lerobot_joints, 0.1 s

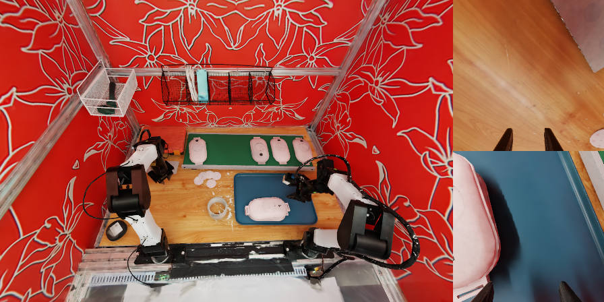R joints -15 74 43 -51 -35 -86, 233 -264 84, 25 53 -81, 94 -32 8, 58. L joints 4 101 72 -63 0 -42, 307 327 69, -2 -1 -100, 73 -69 -1, 30. Camera -150 61 856, 63 -4 -78, -3 -100 2
{"right_j1.pos": -14.9, "right_j2.pos": 74.4, "right_j3.pos": 42.6, "right_j4.pos": -51.3, "right_j5.pos": -34.6, "right_j6.pos": -85.9, "right_grip.pos": 64, "left_j1.pos": 4.4, "left_j2.pos": 100.9, "left_j3.pos": 72.1, "left_j4.pos": -62.7, "left_j5.pos": 0.2, "left_j6.pos": -42.0, "left_grip.pos": 34}

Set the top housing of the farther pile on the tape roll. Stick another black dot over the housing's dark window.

{"right_j1.pos": -17.4, "right_j2.pos": 75.8, "right_j3.pos": 46.1, "right_j4.pos": -63.6, "right_j5.pos": -34.9, "right_j6.pos": -101.2, "right_grip.pos": 64, "left_j1.pos": 7.3, "left_j2.pos": 110.1, "left_j3.pos": 81.5, "left_j4.pos": -62.0, "left_j5.pos": 0.3, "left_j6.pos": -45.7, "left_grip.pos": 33}
